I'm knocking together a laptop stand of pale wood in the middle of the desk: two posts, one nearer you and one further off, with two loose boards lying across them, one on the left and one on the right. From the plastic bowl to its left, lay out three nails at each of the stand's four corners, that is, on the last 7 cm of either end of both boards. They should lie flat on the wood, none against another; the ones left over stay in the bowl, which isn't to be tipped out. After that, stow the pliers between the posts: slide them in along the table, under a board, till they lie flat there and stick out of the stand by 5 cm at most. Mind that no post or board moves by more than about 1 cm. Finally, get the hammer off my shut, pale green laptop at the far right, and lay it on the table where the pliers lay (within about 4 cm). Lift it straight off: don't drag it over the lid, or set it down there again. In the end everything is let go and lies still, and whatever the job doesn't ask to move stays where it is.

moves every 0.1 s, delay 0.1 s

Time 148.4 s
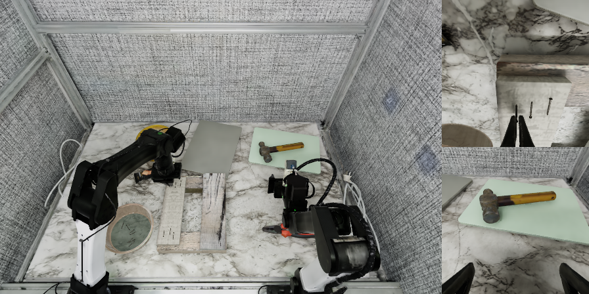C550 R562700382506542590600495495093 L454703373500600500600500502001

hold
L500502502
L500504503
L500505503499500500500
L500504503
L500502503
L501499504
L501499503501500500514
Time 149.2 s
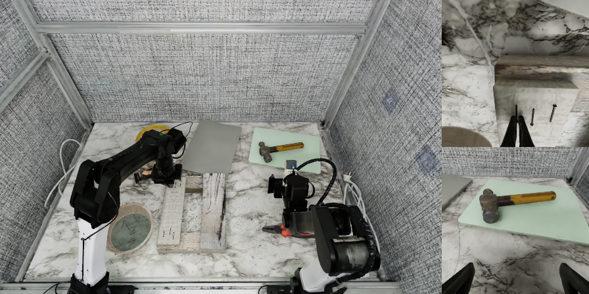C550 R562700382506542590600495495093 L454705372499600498600501502001

L501499503500500500509
L501499503501500500506
L501499504
L500488502
L498477501500500500500
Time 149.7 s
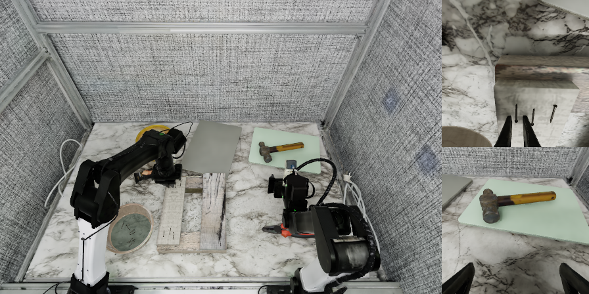C550 R562700382506542590600495495093 L454705373499600498600501502009

L483473483500490500509
L468475464500481501509
L451483442500471501505
L443480440505465500500
L442482444509462500500
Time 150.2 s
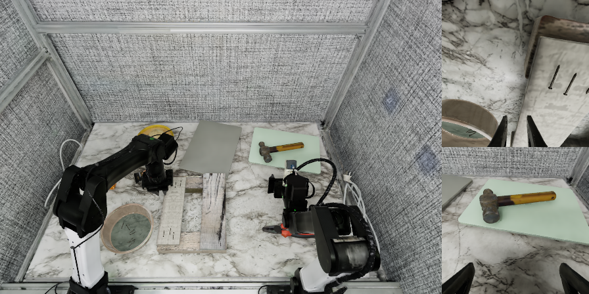C550 R562700382506542590600495495093 L442701357498600493597504523018

L444487447509461501500
L449499453508463502500
L453509456507464502500
L467526472505475501500
L480537486504485500500
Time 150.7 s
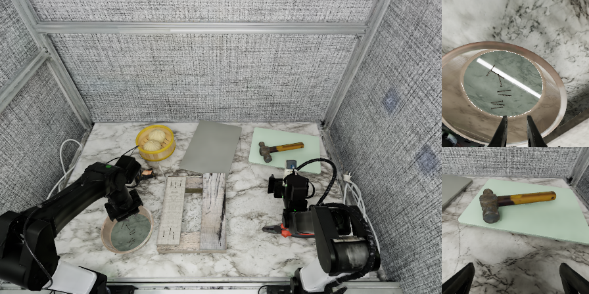C550 R562700382506542590600495495093 L423703334499600497578503563018

L491539500504494499500
L496537507505497498500
L499522509505499498500
L500509509505499498500
L500500507505500499500
